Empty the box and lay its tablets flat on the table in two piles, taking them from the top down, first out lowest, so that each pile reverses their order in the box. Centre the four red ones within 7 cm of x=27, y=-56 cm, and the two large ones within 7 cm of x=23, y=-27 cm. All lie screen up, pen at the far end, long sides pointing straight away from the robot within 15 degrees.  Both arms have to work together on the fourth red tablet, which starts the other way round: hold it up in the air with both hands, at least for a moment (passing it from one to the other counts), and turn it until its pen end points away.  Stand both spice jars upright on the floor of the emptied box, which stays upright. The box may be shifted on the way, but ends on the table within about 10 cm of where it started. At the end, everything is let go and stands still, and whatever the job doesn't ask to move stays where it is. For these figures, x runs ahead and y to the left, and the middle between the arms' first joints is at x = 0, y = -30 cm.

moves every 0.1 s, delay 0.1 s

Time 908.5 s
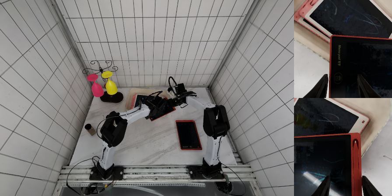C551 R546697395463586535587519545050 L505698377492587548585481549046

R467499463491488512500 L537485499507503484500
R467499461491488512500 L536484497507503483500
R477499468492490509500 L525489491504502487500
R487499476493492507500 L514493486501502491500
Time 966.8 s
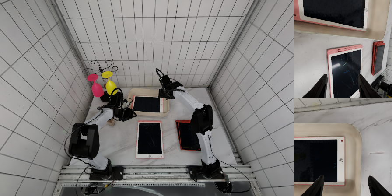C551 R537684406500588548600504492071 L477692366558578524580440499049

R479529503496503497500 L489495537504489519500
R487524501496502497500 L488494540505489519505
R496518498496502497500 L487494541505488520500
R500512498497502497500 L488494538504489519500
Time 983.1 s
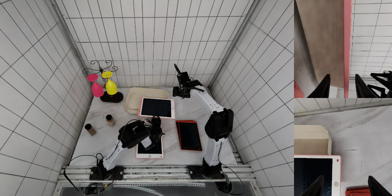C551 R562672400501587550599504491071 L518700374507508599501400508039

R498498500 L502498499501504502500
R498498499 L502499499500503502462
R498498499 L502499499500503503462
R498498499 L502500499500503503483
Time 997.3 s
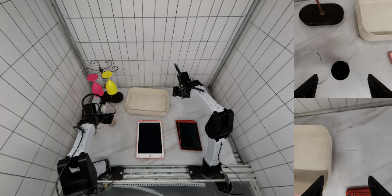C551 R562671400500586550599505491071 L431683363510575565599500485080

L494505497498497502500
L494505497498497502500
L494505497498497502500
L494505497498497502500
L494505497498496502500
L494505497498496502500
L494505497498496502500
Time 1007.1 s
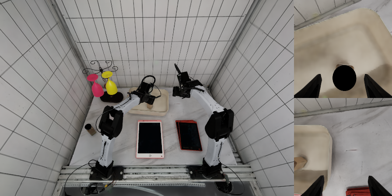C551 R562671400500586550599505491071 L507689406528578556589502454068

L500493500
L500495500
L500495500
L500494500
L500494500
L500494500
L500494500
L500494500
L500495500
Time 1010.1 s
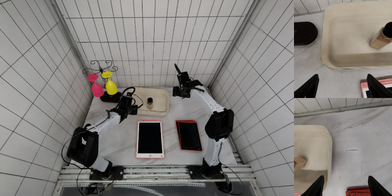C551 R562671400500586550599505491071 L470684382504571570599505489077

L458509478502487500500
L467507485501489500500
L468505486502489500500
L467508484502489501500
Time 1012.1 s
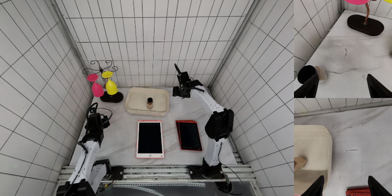C551 R562671400500586550599505491071 L418681353464559572590503543077

L470516476497493499500
L477515481497495499500
L484515486497498499500
L488517488496499499500
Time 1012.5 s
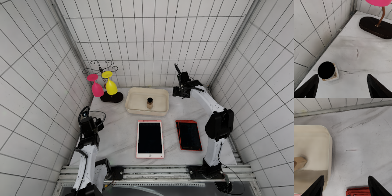C551 R562671400500586550599505491071 L408681346457558569586502552077

L487516487497499499500
L489514489497499499500
L491514491497500498500
L494514494497501498500
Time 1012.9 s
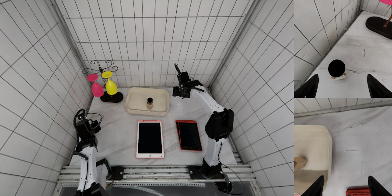C551 R562671400500586550599505491071 L403682342454558567583502555077

L495514494497501498500
L496514495497501498500
L496514495498500498500
L496514495
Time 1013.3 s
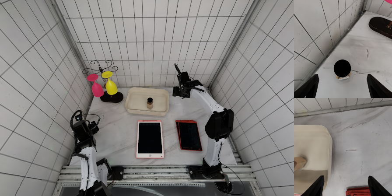C551 R562671400500586550599505491071 L400682341453558566582502557077

L498513496
L500512498
L502511500
L502511500
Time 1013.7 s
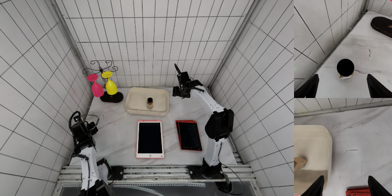C551 R562671400500586550599505491071 L399682340452558566581502558077

L501512500
L501511500
L501511499
L501511499
L501511499
L501512499
L501512499
L501510500
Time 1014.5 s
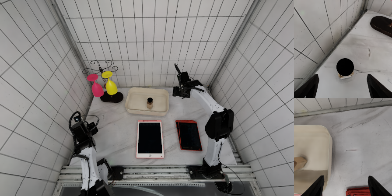C551 R562671400500586550599505491071 L399683339453559566582501557077

L500507501
L500507501
L500507501
L500506501
L500506501
L500505501
L500504501
L500504500
L500504500
L500504500
L500505500
L500505500
L500504501
L500502501
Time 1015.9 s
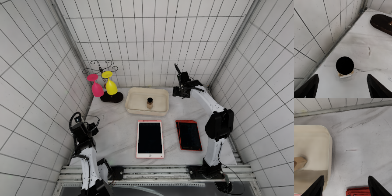C551 R562671400500586550599505491071 L400684339454559566582502557077

hold
hold
hold
L496513508
L491525516
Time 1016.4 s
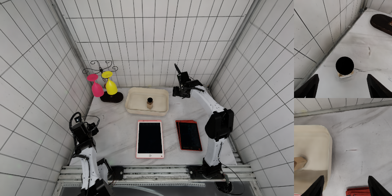C551 R562671400500586550599505491071 L400685340454559566582501557077

L492525516
L490522520
L487515524505500504500
L486508523506499505500
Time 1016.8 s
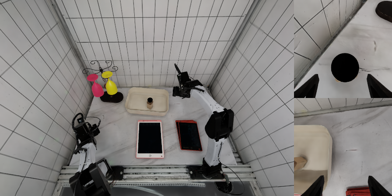C551 R562671400500586550599505491071 L397698344456564563582501557077

L491501515505499504487
L494489510506500505487
L495486508505500505493
L497491505503500503500
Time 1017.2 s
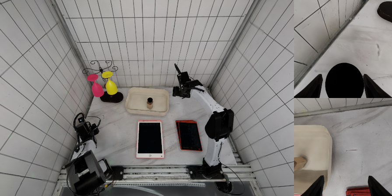C551 R562671400500586550599505491071 L395700347455562564583501556065

L498494503
L499495502
L499496502501499501460
L499496501501499501460
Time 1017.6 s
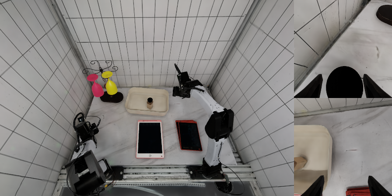C551 R562671400500586550599505491071 L395699347455561565583501556056

L499496501501499501460
L499496501501499501460
L499496501501499501460
L504480494
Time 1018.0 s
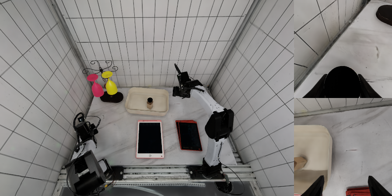C551 R562671400500586550599505491071 L395699347455561565583501556047

L509463486
L521449499501504501490
L529444517501509501490
L533457528499511499490
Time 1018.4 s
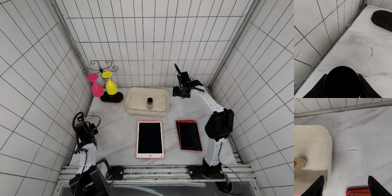C551 R562671400500586550599505491071 L400689346456559568585502553047

L532471526498509498490
L528481522497507499490
L517486515498503499490
L516481518501503500490
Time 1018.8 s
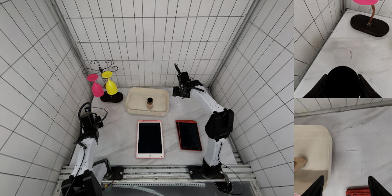C551 R562671400500586550599505491071 L412682355467561572592503539047

L519478523503503500490
L525474530503505501490
L519476524504503500490
L517477524505503500490
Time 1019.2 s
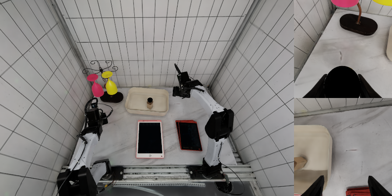C551 R562671400500586550599505491071 L421680361474563573595503531047

L519479526504503500490
L526479532504505501490
L520478527505504500490
L519478526506504500490
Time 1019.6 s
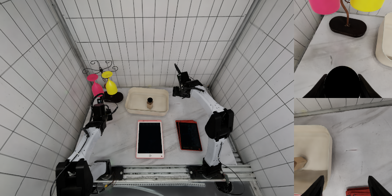C551 R562671400500586550599505491071 L429679368480564574597504523047

L521477530506504500490
L528477537506506500490
L522477531507504499490
L521478530508504499490
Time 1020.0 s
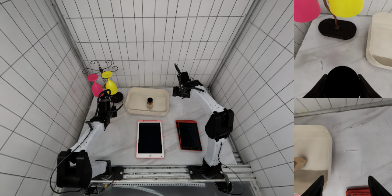C551 R562671400500586550599505491071 L437678374486565575599504515047

L523478531507504499490
L531479538507507499490
L525478532507505499490
L524480531508505498490
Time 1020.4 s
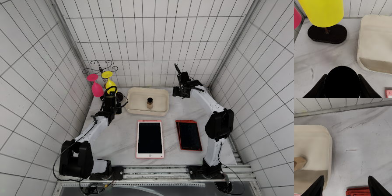C551 R562671400500586550599505491071 L446678382492565575600504507047

L526481533507506498490
L534483539507508498490
L528482532507507498490
L528483531507508498490
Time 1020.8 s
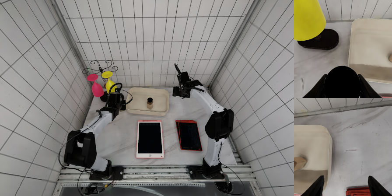C551 R562671400500586550599505491071 L453678389496565576600504502047

L529484532507508498490
L536486538507510499490
L530486530507508499490
L530488530507509498490
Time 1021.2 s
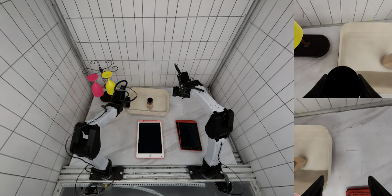C551 R562671400500586550599505491071 L461680396502565576600503494047

L530490531506509498490
L536493538506510498490
L530491530506509498490
L529496527506509498490
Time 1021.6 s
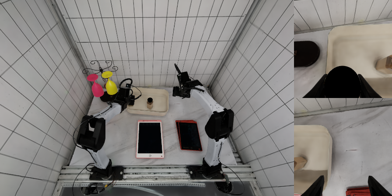C551 R562671400500586550599505491071 L469683403509565575599503486047

L528500528507510498490
L533505534507511498490
L527500527507509498490
L519505519507506498490
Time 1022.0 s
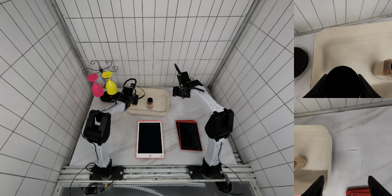C551 R562671400500586550599505491071 L476689409515566574597503478047

L511509513507504497490
L508512513508502497490
L506520508505502498490
L504517507504501499490
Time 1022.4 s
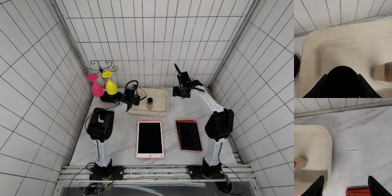C551 R562671400500586550599505491071 L479694411518564575597502475047

L505509508505501498490
L505498509506501498490
L504498507504501499490
L503497506503501499523
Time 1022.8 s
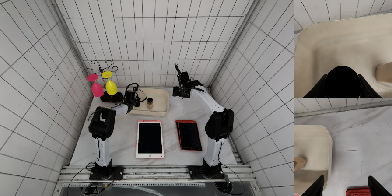C551 R562671400500586550599505491071 L479699412518563576597502475047

L503498505503501499523
L504498505503501499520
L503501503
L502503502
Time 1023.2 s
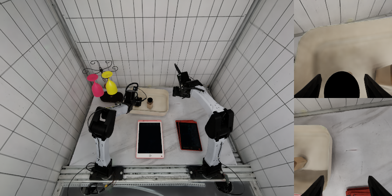C551 R562671400500586550599505491071 L480697413519560578597502475068

L502504501
L500484493
L497463485
L495457477
L494455472
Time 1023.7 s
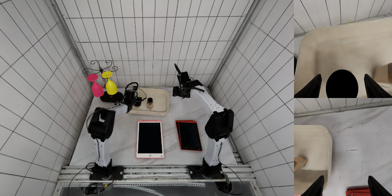C551 R562671400500586550599505491071 L479690411519559578597502475068

L493468470
L492483468495501501500
L495496476494501502500
L497501484495501501500
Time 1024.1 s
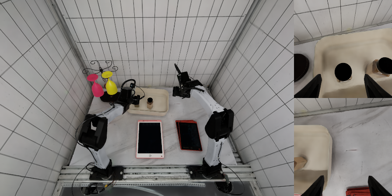C551 R562671400500586550599505491071 L477679403519558579597502475068

L500503491496501501500
L500505493497501501500
L501503494
L501502495
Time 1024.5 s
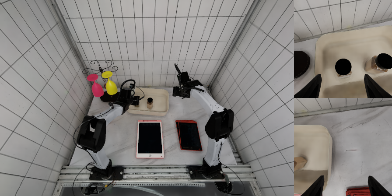C551 R562671400500586550599505491071 L476680402519559578597502475068

L501500495
L501499496
L501500496
L501500496
L501500496
L501499496
L501500496
L501500496
L501499496
L501499496
L501499496
L501499496
L501499496
L501499497
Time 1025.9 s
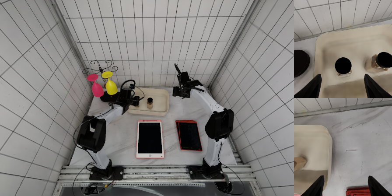C551 R562671400500586550599505491071 L476680402519560578597502475068

L501499498
hold
hold
hold
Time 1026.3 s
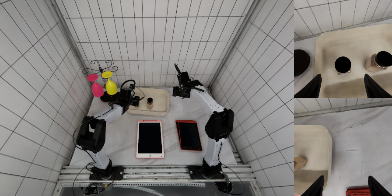C551 R562671400500586550599505491071 L476680401519560578597502474068

hold
hold
hold
hold
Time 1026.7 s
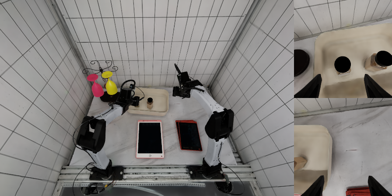C551 R562671400500586550599505491071 L477680401520560577597502474068

hold
hold
hold
hold
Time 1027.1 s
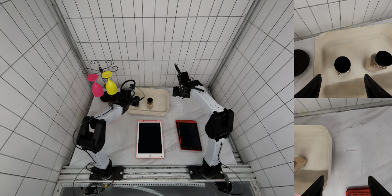C551 R562671400500586550599505491071 L477680401520560577597502474068

hold
hold
hold
hold
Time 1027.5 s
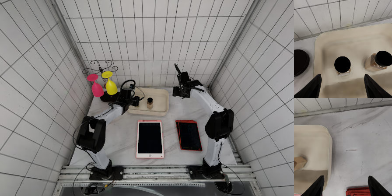C551 R562671400500586550599505491071 L477680401520560577597502474068

done
